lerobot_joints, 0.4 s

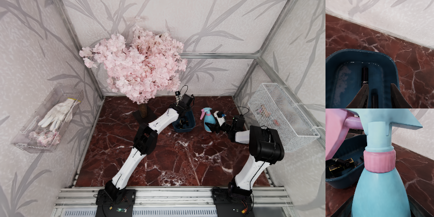R joints -12 109 43 36 -52 -28, 434 -267 89, 70 65 -31, 69 -72 5, 71. L joints -41 148 137 -32 -20 -47, 537 -88 122, 74 -19 -64, 8 -92 37, 32. Camera -107 69 889, 63 -1 -78, -1 -100 1
{"right_j1.pos": -12.3, "right_j2.pos": 109.4, "right_j3.pos": 43.2, "right_j4.pos": 36.0, "right_j5.pos": -52.0, "right_j6.pos": -27.7, "right_grip.pos": 77, "left_j1.pos": -40.6, "left_j2.pos": 147.6, "left_j3.pos": 136.7, "left_j4.pos": -32.1, "left_j5.pos": -19.8, "left_j6.pos": -47.0, "left_grip.pos": 34}

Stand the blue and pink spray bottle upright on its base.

{"right_j1.pos": -10.9, "right_j2.pos": 120.4, "right_j3.pos": 38.4, "right_j4.pos": 70.4, "right_j5.pos": -52.3, "right_j6.pos": -9.0, "right_grip.pos": 33, "left_j1.pos": -40.5, "left_j2.pos": 148.2, "left_j3.pos": 137.2, "left_j4.pos": -32.6, "left_j5.pos": -19.6, "left_j6.pos": -46.9, "left_grip.pos": 34}
